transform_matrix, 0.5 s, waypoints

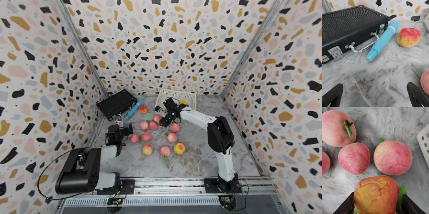R 394 33 77, 19 42 -89, 84 -53 -7, 65. L 365 316 81, 91 2 -42, 5 -100 5, 94. Camera -57 65 790, 64 -2 -77, -1 -100 2
right matrix: 0.503 0.842 0.194 0.394 0.732 -0.534 0.422 0.033 0.459 -0.070 -0.886 0.077; gripper: 0.065
left matrix: 0.415 0.047 0.909 0.365 0.064 -0.998 0.022 0.316 0.908 0.049 -0.417 0.081; gripper: 0.094

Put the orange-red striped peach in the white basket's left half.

right matrix: 0.538 0.779 0.321 0.445 0.630 -0.625 0.461 0.018 0.560 -0.045 -0.828 0.158; gripper: 0.040
